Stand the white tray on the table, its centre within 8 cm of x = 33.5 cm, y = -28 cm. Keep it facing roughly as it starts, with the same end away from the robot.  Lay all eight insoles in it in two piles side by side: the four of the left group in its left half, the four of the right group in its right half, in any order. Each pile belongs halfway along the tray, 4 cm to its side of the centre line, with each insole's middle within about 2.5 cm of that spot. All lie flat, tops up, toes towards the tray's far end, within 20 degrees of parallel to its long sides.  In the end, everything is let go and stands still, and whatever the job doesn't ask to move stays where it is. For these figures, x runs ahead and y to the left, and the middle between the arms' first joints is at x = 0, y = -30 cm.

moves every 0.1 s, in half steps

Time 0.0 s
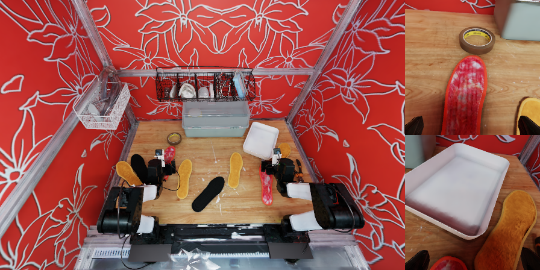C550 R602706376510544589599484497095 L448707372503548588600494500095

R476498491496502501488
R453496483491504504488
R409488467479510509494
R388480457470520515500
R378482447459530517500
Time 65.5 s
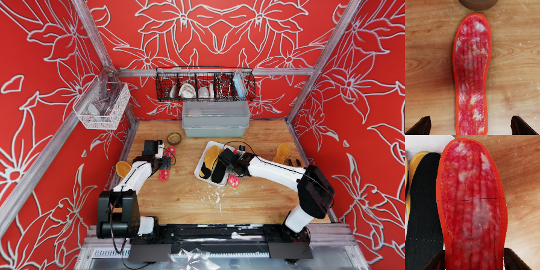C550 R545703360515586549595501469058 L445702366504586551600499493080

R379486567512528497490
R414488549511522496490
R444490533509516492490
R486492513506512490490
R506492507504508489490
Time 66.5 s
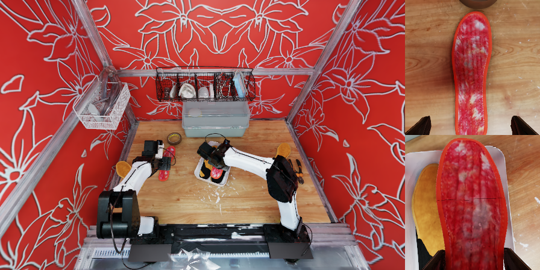C550 R528702368521583551591502459058 L445703366504586551600499493080

R501496504
hold
hold
hold
hold
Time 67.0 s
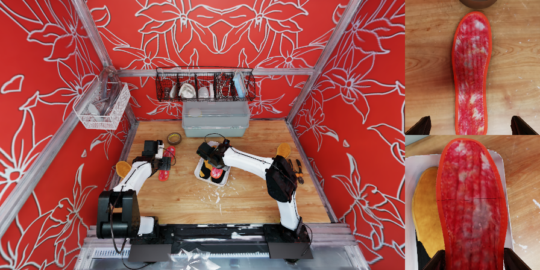C550 R529701369522582552591502458058 L445703366504586551600499493080

hold
R500510502 L500520510
R504518507 L498542521500502500500
R509544512 L499568531
R512568518 L500582537502504500500
R517580511 L502570536506506499500
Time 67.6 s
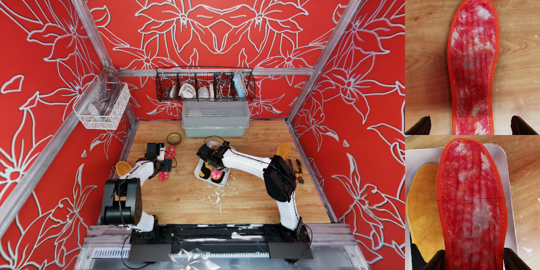C550 R529707369523583552591501458058 L445715368504588547600499493080

R516578509 L502554536508506498500
R514558507 L503534532510504500500
R508544509 L504526526510502500500
R506532511 L503522516508502498500
R508528509 L504520511
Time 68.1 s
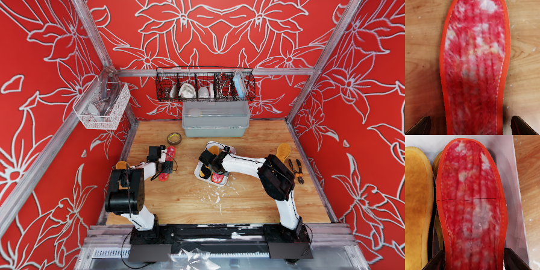C550 R531716369523582552591501458058 L445722371505587550600499492080

R510522506500500500514 L504518507
R510516506500500500507 L503518503
R509512504 L504518499
R509512504 L503524493
R511484502 L504528489
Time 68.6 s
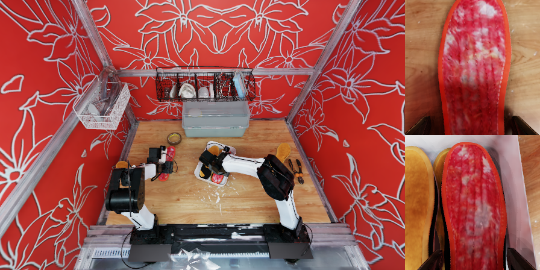C550 R530717369522582553591502458065 L445723373506584554600499491080

R513458501 L502532483494502499500
R528426504498502498518 L502532481492502500495
R537396508498502500518 L502534479490500500495
R583398513500506502510 L501532477488500501490
R624416514498506502500 L501534477486500501492
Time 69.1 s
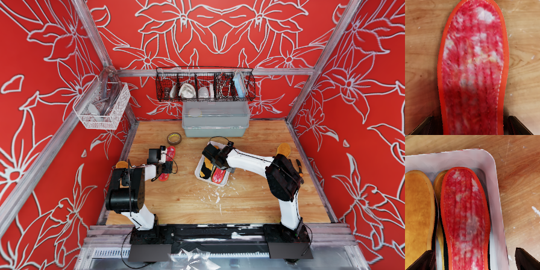C550 R538707371524582552589502455082 L445723374506582556600499491071

R658454513496508501500 L501534475486500501489
R664482512492508500500 L501534475486500501493
R652494514493504504500 L500534473484500501489
R639494519495502507500 L502532471484500501492
R636490522500502510500 L501532469484500499489
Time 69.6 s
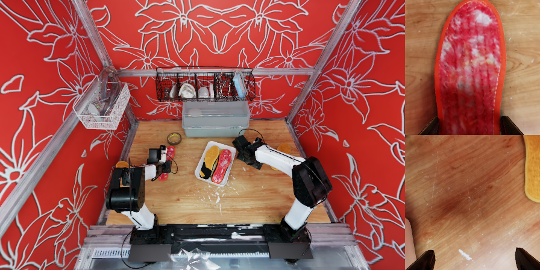C550 R575705374534584543583495444082 L445723374506582557600499490058

R633488527503500512500 L501532467482500502489
R633488527502498510500 L501502467482500502490
R633488529502496510500 L501474467482500500490
R623488529504494509500 L502422471484500501490
R615488528504492509500 L501376477490502500490
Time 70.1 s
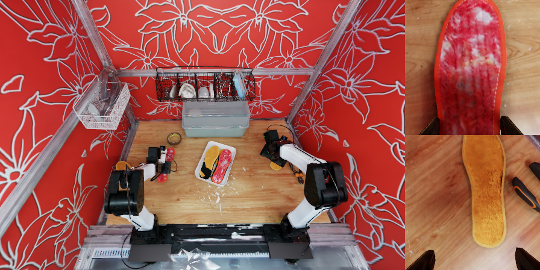C550 R608706377537585536576494436082 L445719370506586550600498491058

R579486526506488509500 L532360497500506500490
R553486525508486509500 L563368509506508501490
R518486525510486506500 L613418504504512501490
R495486524510486506500 L646456501502512500490
R488486521510488506500 L655470507506510499490
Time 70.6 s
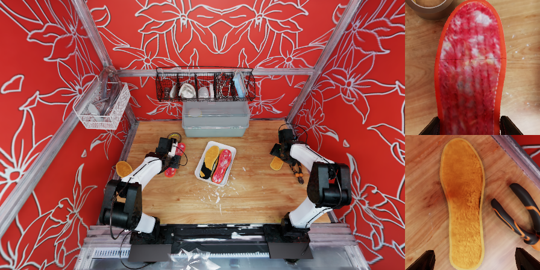C550 R619705378536586536577494436082 L465704370512587549598499478058

R488488519510492506500 L656470523510506498490
R489488517510494508500 L654468532514502497490
R489488517510494508500 L657464538515502495490
R491488514508494507500 L651462537517500494490
R492488510505496503500 L645462538517500492490
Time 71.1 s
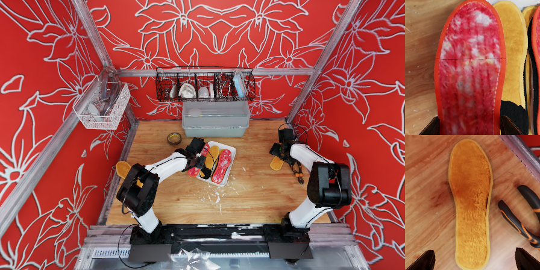C550 R618705380533586539579497439082 L498705371517587547594500466058

R495490507 L613464533515496493490
R499490504 L584464529513494493490
R503490503 L544466523511492494490
R503490503 L521466520511492496490
R500490502 L510468516509492496490
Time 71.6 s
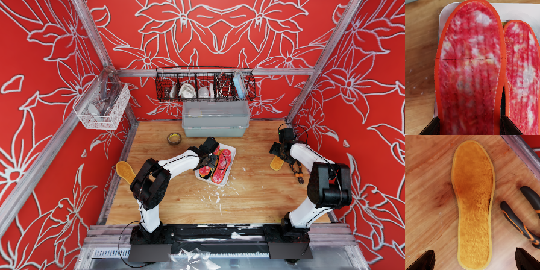C550 R617704380532586540580499439082 L510704373517586549594500466058

R500494502 L512468516509494496490
L514468515509494494490
R503502497 L516466517511496494490
R502502498 L513470514509498494490
L508480510507498496490
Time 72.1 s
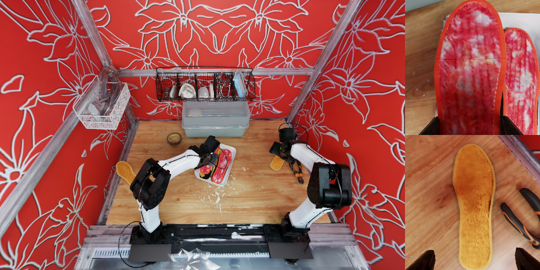C550 R617704381532585541580499439082 L510702374517584551595500468058

L506486507505498497490
R502502498 L505488505
R502502498 L505490503
R502502498 L503492503
R502502498 L502492502
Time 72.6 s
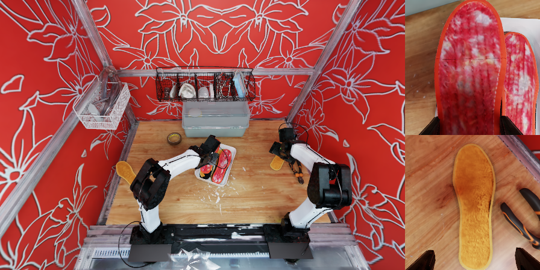C550 R617704381532585541580499439082 L511701375517583552595500469058

R502502498 L502494502
L500494500
L500494500
L500494500
L500496500
L500496500
L500496500
L500496500
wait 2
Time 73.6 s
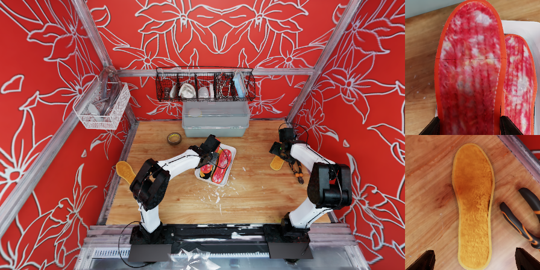C550 R617704380532586540579498439082 L511700375518583553595500469058

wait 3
R508518509 L500512498
R516534517 L501524496500502500490
R523560530500502502500 L501548494
R530584536 L499576488497504503490
R524584534 L493590487495504503490
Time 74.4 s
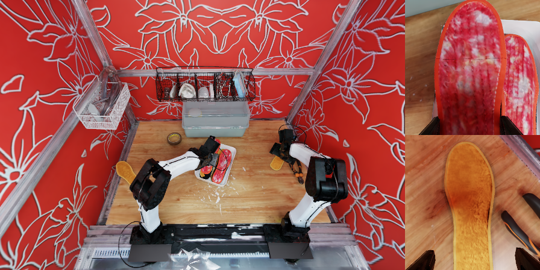C550 R622712384534586538578497437082 L511703375519582555595499468058

R515576530 L490594494495504503490
R504558520505496503500 L487590497495502503490
R499550513505496503500 L487584499495502503490
R495544505 L489570496495504503490
R494542501 L487560499495504503490
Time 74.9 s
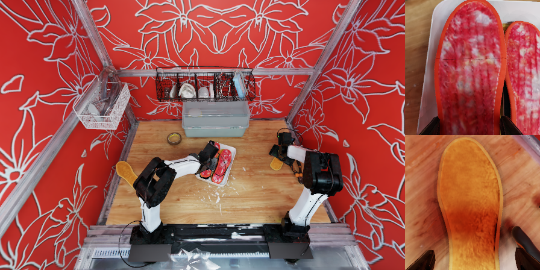C550 R623719387535585540578498437082 L511712375520581555595499467058

R493540497 L487552497493502504514
R492540493497496505500 L488548492491502506507
R494540489497496503500 L487548488489502506500
R493540487497496503500 L487550486489502506500
R493542485497496503500 L487524486489502506500
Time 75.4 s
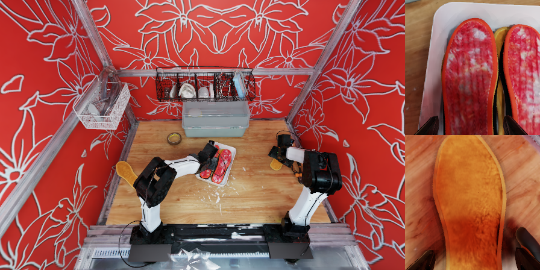C550 R623722386535584541578499437082 L511712376521580557595498467065

R493540485497496505500 L487498486489502506500
R494536489497496505493 L474464483489498506518
R494532489495496505493 L466426485491492504518
R493532487495496503489 L424420478494482501509
R491532488495496505492 L385436470494472501500
